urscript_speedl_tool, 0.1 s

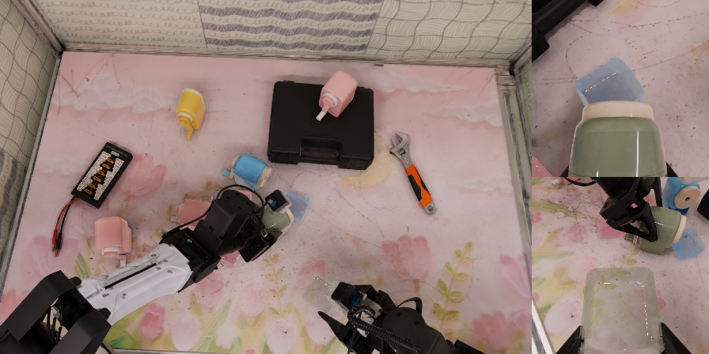R 120 767 56, -64 60 47, 60 0 80, 54. L 7 853 220, 57 72 39, 56 1 -83, 57. Camera 911, 0 94 35, 100 0 0

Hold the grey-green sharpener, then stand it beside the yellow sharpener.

speedl(in_tool([0.000, 0.000, 0.000, 0.00, 0.00, 0.00]), a=5) # right
rq_move(220) # right
speedl(in_tool([0.066, -0.003, -0.063, 0.01, 0.04, 0.00]), a=5) # left
rq_move(214) # left
